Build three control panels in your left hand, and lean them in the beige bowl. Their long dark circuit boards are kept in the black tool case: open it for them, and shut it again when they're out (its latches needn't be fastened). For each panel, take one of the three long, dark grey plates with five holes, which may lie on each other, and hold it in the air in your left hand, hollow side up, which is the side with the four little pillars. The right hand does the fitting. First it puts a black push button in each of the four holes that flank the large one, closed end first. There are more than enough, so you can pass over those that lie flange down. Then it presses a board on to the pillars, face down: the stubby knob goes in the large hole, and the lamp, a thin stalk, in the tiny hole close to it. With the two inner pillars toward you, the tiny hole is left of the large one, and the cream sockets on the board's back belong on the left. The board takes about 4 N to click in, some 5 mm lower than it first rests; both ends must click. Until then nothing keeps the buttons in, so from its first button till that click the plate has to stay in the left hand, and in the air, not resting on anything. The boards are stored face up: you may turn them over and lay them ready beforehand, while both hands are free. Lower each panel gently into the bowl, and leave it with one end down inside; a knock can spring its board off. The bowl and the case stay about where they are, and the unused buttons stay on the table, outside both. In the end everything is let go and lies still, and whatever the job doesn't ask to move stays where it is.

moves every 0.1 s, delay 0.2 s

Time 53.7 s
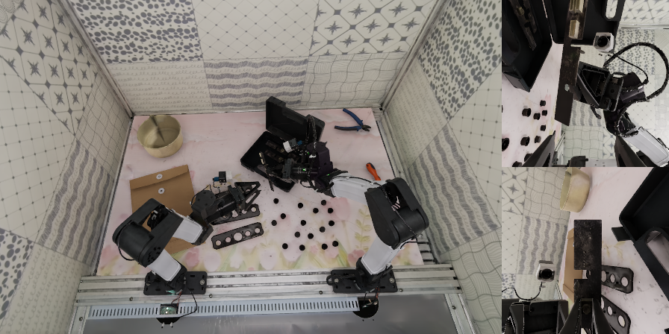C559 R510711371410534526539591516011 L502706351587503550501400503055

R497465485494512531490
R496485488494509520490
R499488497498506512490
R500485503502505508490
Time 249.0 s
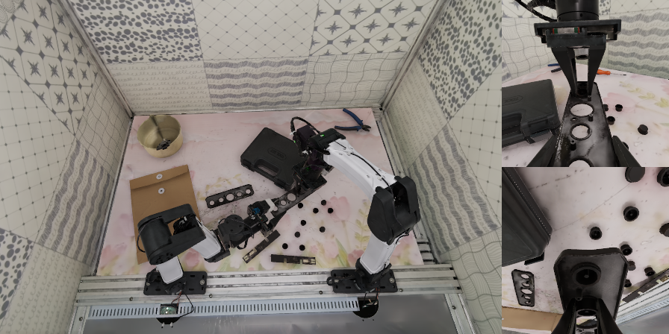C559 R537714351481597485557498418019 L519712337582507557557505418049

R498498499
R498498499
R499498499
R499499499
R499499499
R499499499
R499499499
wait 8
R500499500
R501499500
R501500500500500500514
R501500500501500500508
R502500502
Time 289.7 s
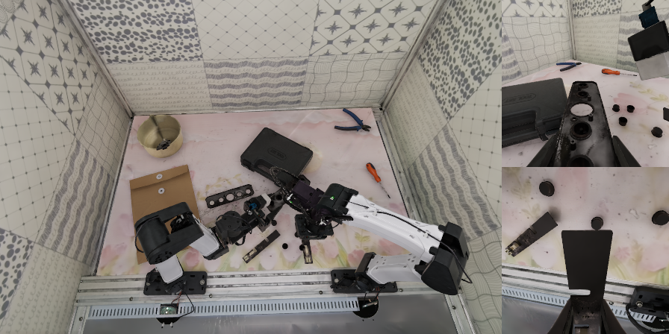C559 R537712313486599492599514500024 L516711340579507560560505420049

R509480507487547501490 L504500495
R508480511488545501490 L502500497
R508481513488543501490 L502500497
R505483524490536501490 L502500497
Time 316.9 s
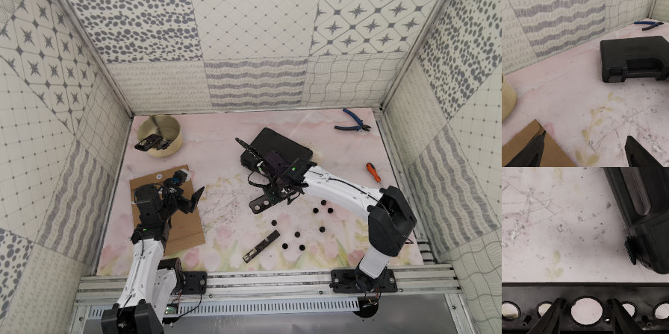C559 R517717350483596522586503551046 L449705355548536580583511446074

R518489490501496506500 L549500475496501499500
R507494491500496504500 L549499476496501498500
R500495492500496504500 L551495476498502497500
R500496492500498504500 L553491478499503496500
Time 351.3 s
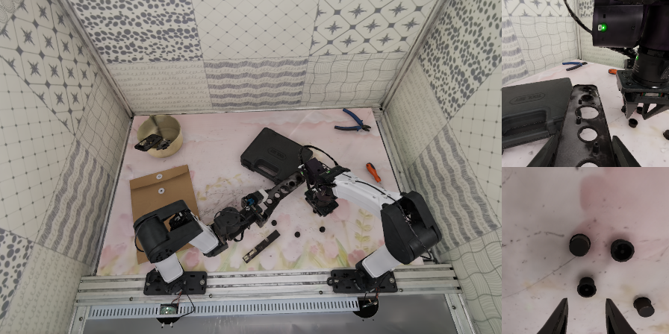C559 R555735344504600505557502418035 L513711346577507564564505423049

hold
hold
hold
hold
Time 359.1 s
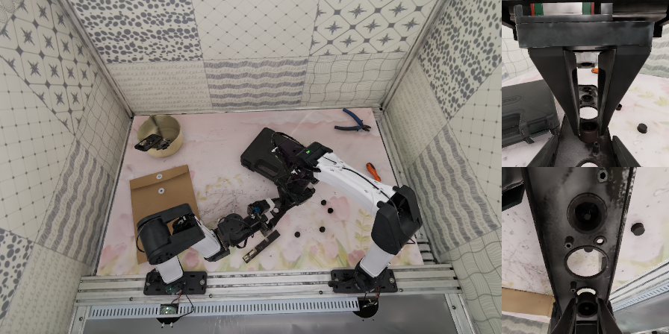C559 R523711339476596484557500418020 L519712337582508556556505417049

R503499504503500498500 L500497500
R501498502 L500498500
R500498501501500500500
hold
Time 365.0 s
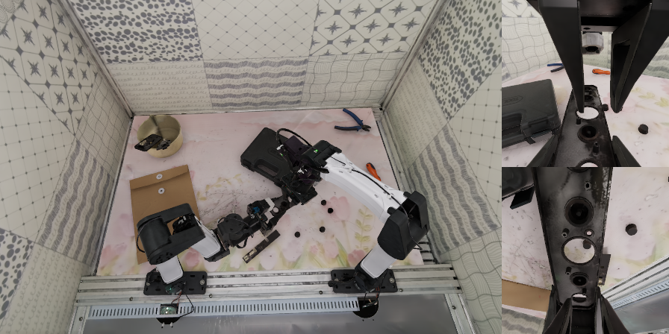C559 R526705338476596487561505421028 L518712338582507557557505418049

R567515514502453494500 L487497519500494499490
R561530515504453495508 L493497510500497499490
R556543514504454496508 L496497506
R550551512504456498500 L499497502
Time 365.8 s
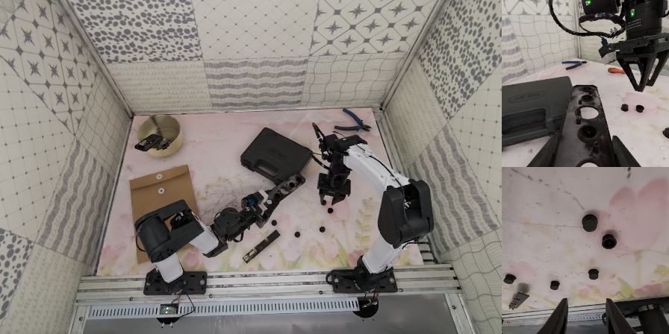C559 R562723344494596474597500476035 L513712345577508564564505423049

R509528502501493500500 L500497501
R503514503502497500500 L500497500
R501506504 L500497500
R500501506 L500497500
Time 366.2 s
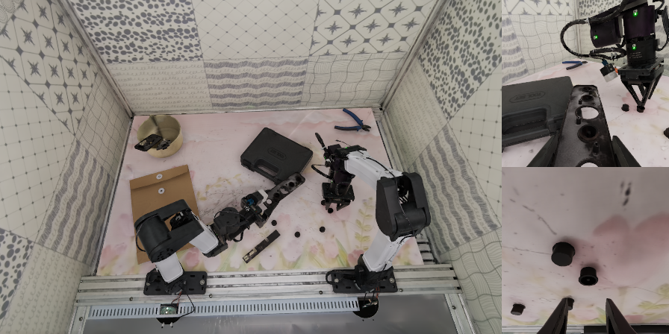C559 R567735344498596472599499490035 L513712346577508564564505423049

R501500504 L500497500
R501500503
R501500503
R501500502
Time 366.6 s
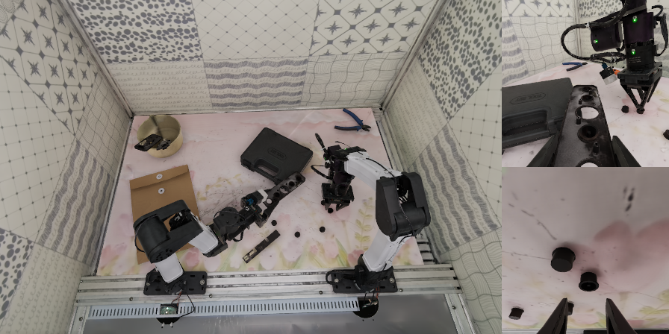C559 R567736344498596473600500490035 L513711346577507564564505423049

hold
hold
hold
hold
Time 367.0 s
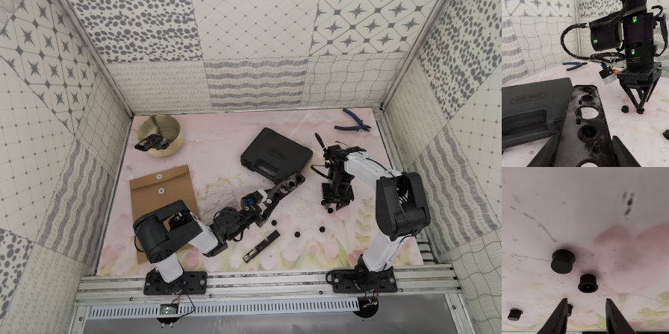C559 R568736345498596474600499491035 L513711346577507564564504423049

hold
R500504501499500500500
R501509503498500500500
R501514502496500499500
R500516502496500499500
R499510502
R499504503
R499500503
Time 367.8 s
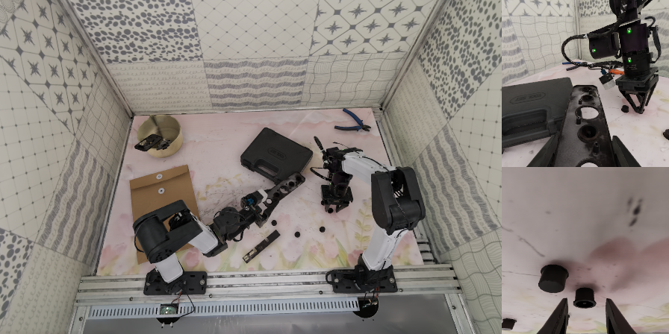C559 R568741344499595468600498491035 L513711346577507564564504423049

R499499502
hold
R499500501
hold
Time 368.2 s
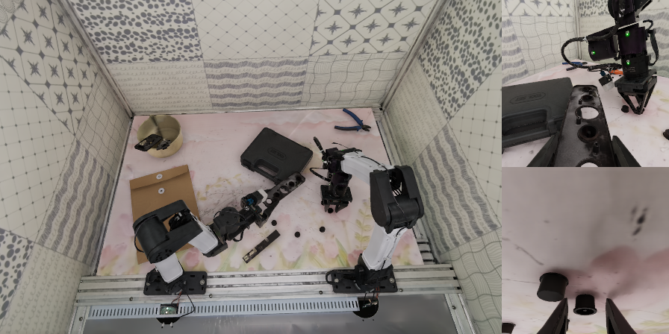C559 R568741345499595469600498491035 L513711346577507564564504423049

hold
R500500501500500500495
R500500500499500500495
R500500501500500500492
R500500500499500500492
R500500500499500500492
R500500500499500500492
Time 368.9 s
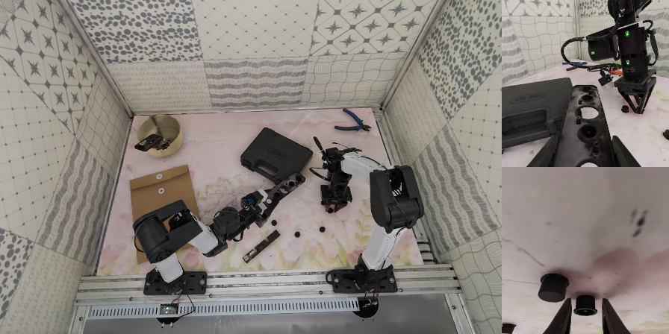C559 R568741345499595469600498491027 L513711346577507564564504423049

R500500499499500500492
R500500498499500500492
R500500498499500500495
R500500498499500500495
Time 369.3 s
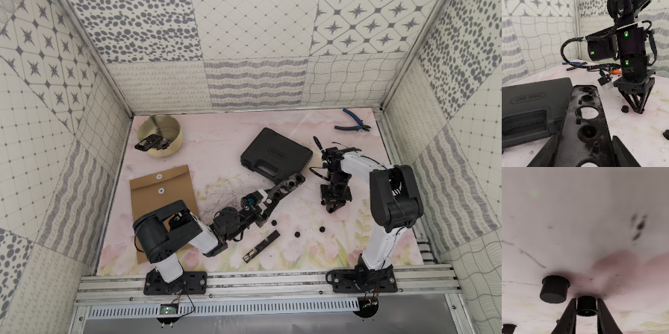C559 R568742345499595469600498491020 L513711346577507564564504423049

R500500498499500500506
hold
R500488496502501500500
R501477494504502501500
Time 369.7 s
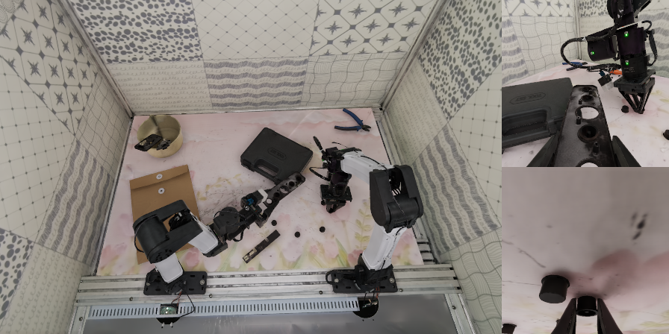C559 R568742345499595469600498491020 L513711346577507564564504423049

R496460493508509501500
R490446492511517501500
R472443489508531500500
R455446488504543500500
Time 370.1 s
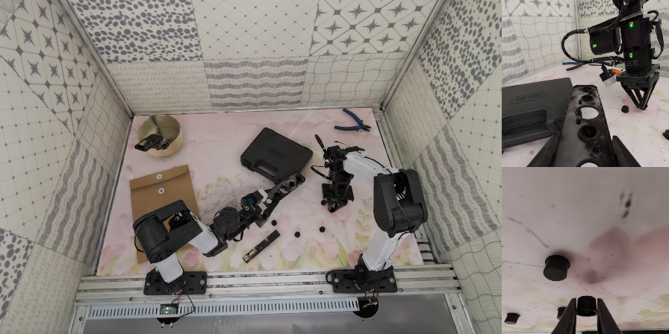C559 R568733344498597474599498486020 L513711346577507564564504423049

R442452488500549501500
R440455488498553501500
R441455489499553502500 L503500496500501500490
R442454490500552502500 L507500492500503500490
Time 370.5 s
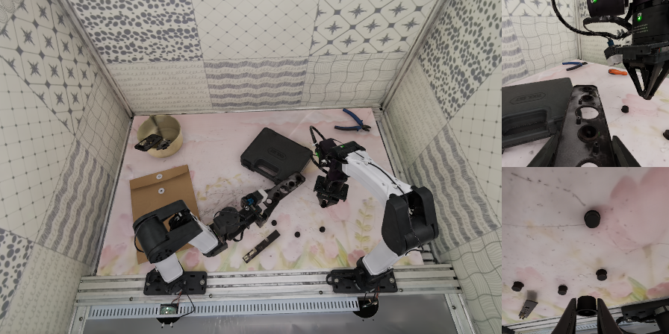C559 R555720342492598481591499458020 L513711346577507564564504423049

R443458491501545503500 L512501484500505500490
R444462493502538504500 L517501477500508500490
R448475495502526505500 L516501477500508500490
R450488497502516505500 L512501482500506501490
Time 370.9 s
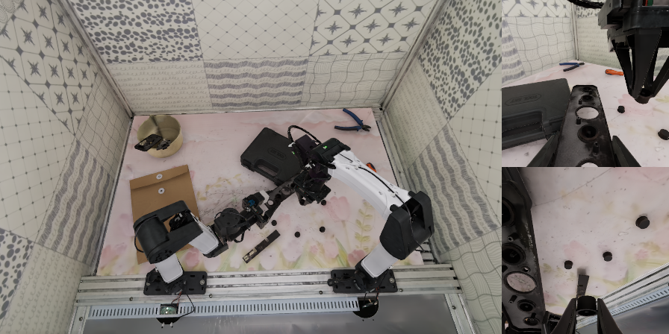C559 R533706339483598488564502423020 L516711342580507560560504420049

R462504499501509503500 L507502490500503501490
R471512501502505503500 L504502494
R482511501502503503500 L501502497
R490510499502502502500 L500502498
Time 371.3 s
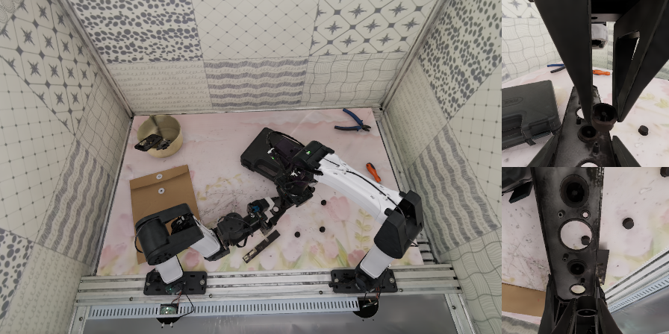C559 R522704336481598489557502418020 L519711338582507556556504417049

R495509499 L500502499
R496506500 L500502499
R496503502 L500502499
R497503502 L500502499
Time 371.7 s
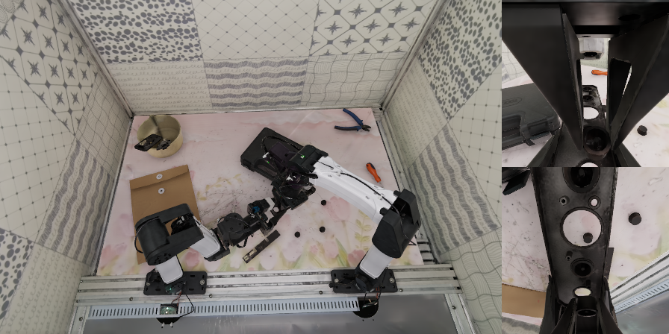C559 R519707335481598489557502418020 L519711338583507556556504417049

R497503501
R497503501
R498502501
R498500502
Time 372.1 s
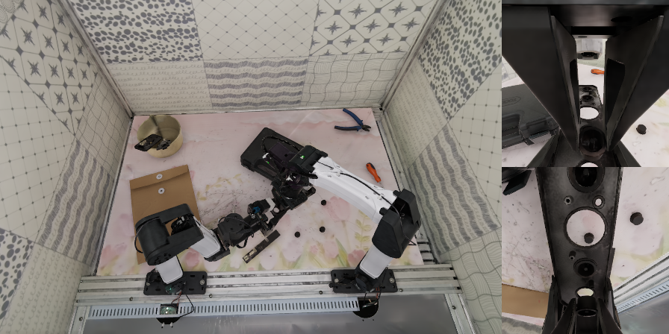C559 R519707335480597489557502418020 L519711337583507556556504417049

R499499501
R500498501
hold
R501498500
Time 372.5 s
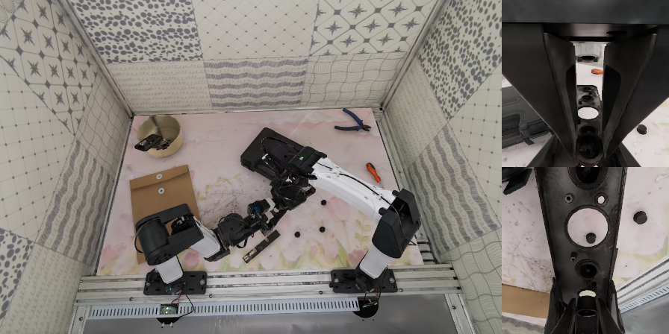C559 R518708336479597490556503417020 L519711337582507556556504417049

R501498499
R501498499
R501498499
hold
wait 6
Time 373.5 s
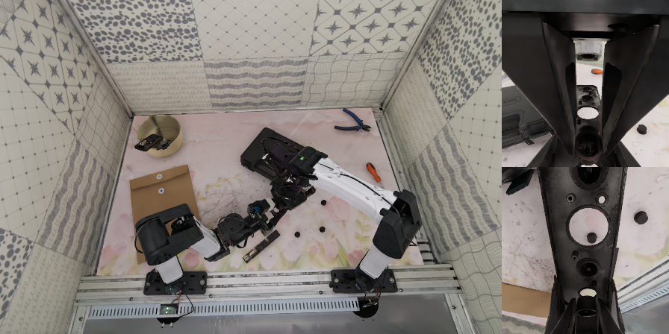C559 R518707336479597491556504417020 L519711337582507556556504417049

R499503499498500500500
R498506498496500499500
R498508497496500499500
R497510497495500499500
R497510497495500499500
R497510498495500499500
R497510498495500499500
R497510498495500499500
R497510498496500499500
R497509498496500499500
R496508498496500500500
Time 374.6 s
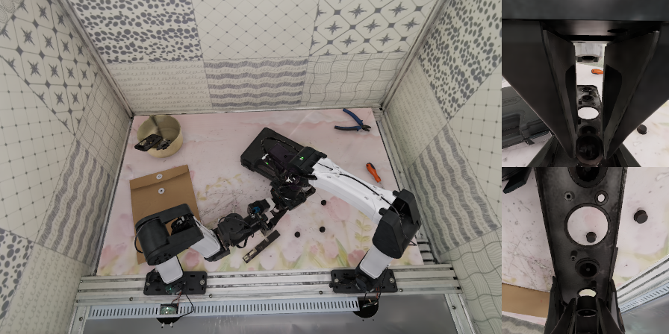C559 R518708335479597490556503417020 L519711337582507556556505417049

R495504497496500501500
R495501497497500502500
R495500497497500503500
R496499498
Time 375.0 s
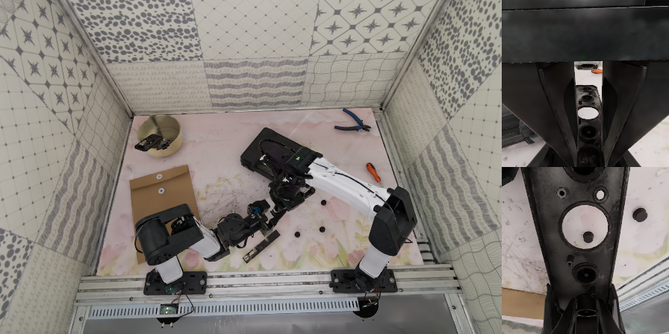C559 R517710335480597486556500417020 L519712337582508556556505417049

R497500500
R499501501500500500500
hold
hold
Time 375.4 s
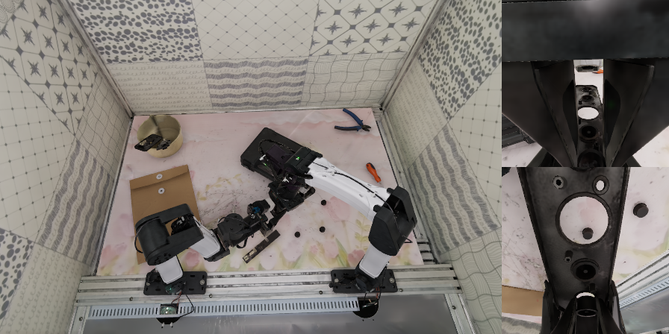C559 R517710334478596485556499417020 L519712337582508556556505417049

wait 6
R501495500501500501500
R502491500502500502500
R503485500503500504500
R503481499505500505500
R507482503506500502500
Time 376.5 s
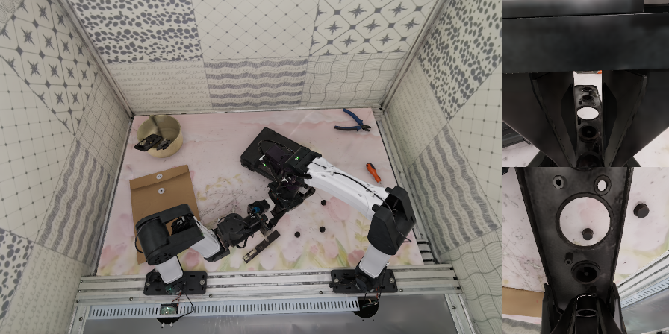C559 R517711334479596484556499417020 L519711337582508556556505417049

R511485506507500499500
R509492505506500498500
R506495503505500498500
R504495502504499499500
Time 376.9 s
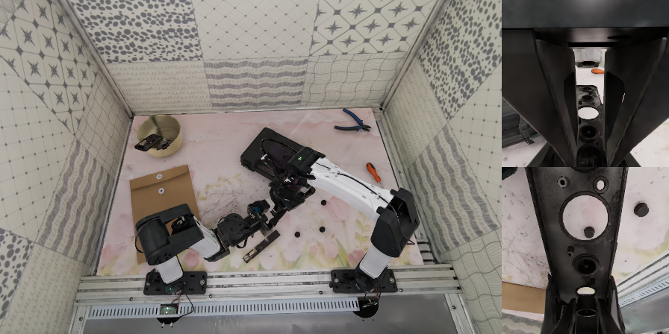C559 R517709334478597487556502417020 L519711337582507556556505417049

R504494502503500500500
R504494502503500500500
R504494502503500500500
R504494502503500500500
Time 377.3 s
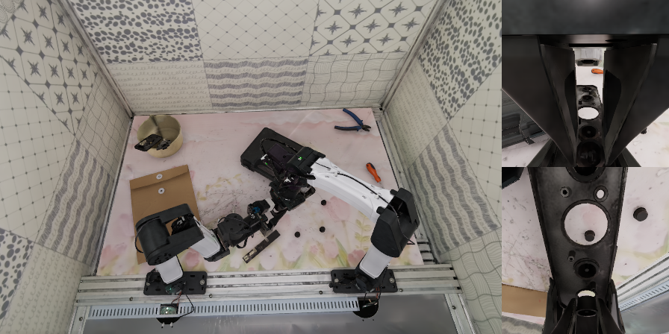C559 R518709335479597488556502417020 L519711337582507556556505417049

R504494502503500500500
R503494501
R502494500
R502495500
R502497500
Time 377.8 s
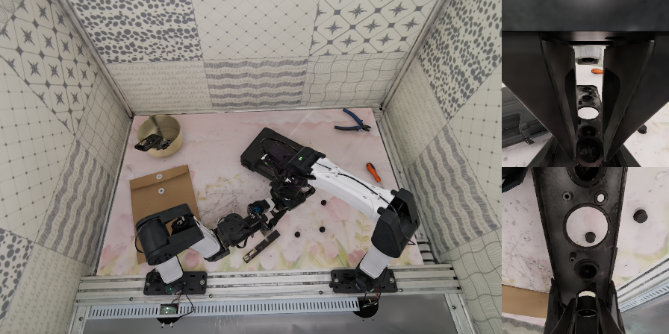C559 R518708335479597489556503417020 L519711337582507556556505417049

hold
hold
hold
R498504499498499500500
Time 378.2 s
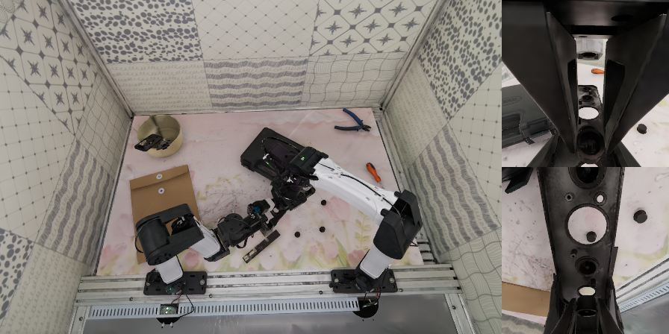C559 R518707335479597491556504417020 L519711337582507556556505417049

R496508499497499499500
R495510499496500499500
R495512499495500499500
R495512499495500499500
R495510499496500499500
R495508499497500500500
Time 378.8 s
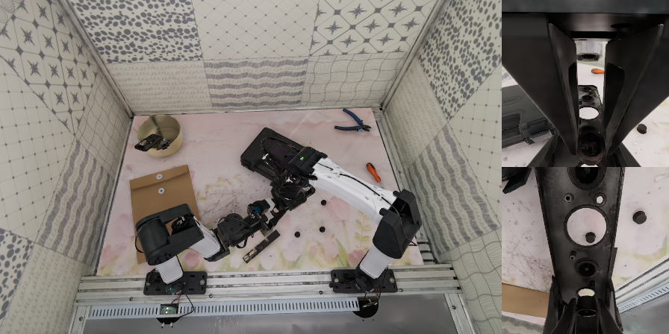C559 R518708335480597490556503417020 L519711337582507556556505417049

R496508499497500500500
R496508499496500500500
R496508499496500500500
R495507498496500501500
R494504497497500502500
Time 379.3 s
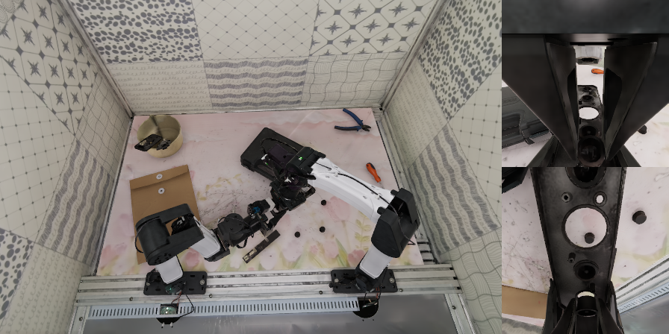C559 R518709335480597488556502417020 L519711337582507556556505417049

R494501498498500503500
R494501498498500503500
R496501499
R498501499
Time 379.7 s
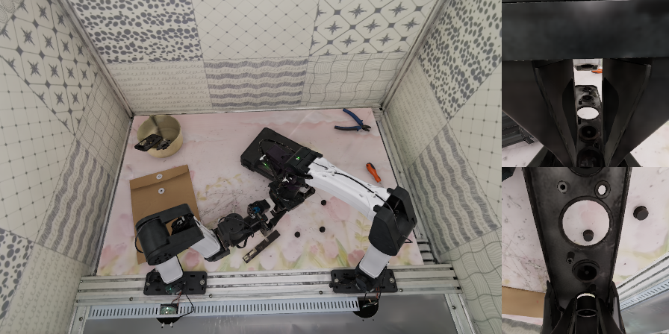C559 R517710334479597485556500417020 L519712337582508556556505417049

R499502500
R500502500499500499500
R500502500
R500502500
hold
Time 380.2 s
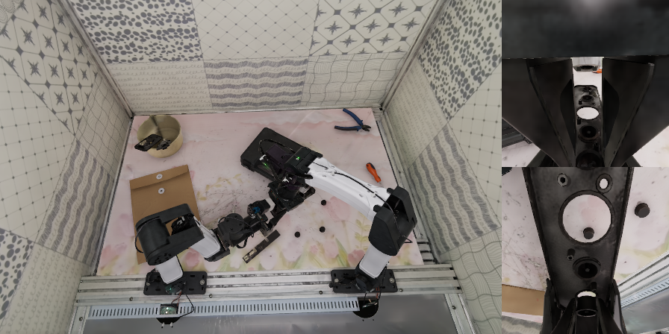C559 R516710334478596485556500417020 L519712337582508556556505417049

hold
hold
hold
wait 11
R500501501
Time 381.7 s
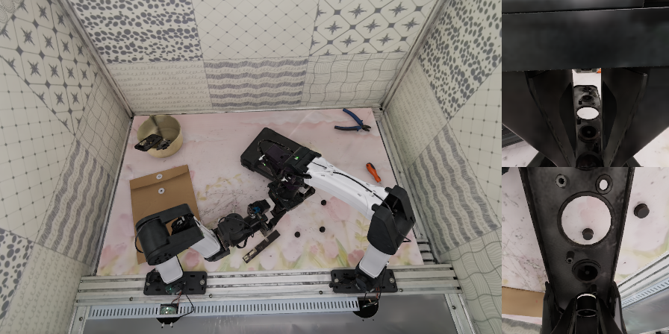C559 R516711334479596484556499417020 L519712337582508556556505417049

R501502501501500499500
R501503502
R501504502501500498500
R502504502
R501504502
R501503502
R501502501
R501502501
R501502502
R501502501
R501502501
R501502501
R501502501
R502502501
R502502500
R502502500
R502502500
R502502500
R502502500
R502501500
hold
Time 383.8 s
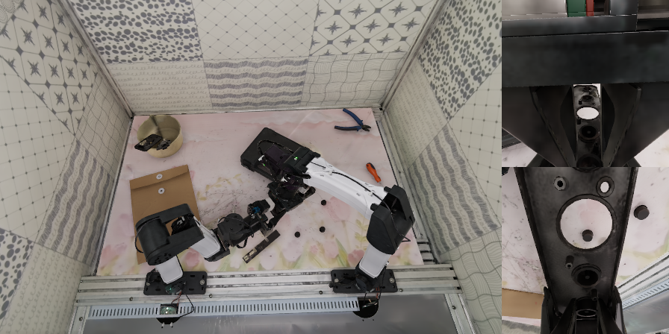C559 R517711334480597484557498418020 L519711337582507556556505417049

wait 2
R500500501
hold
R500500500500500500514
R500500500500500500508
hold
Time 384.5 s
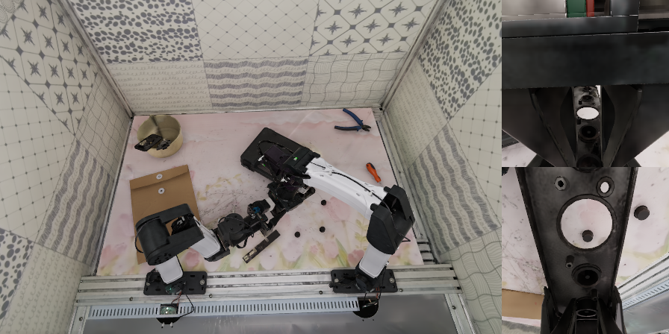C559 R517712334480597485557499418024 L519712337582508556556505417049

R498499497
R498499497
R498499497
R498499497
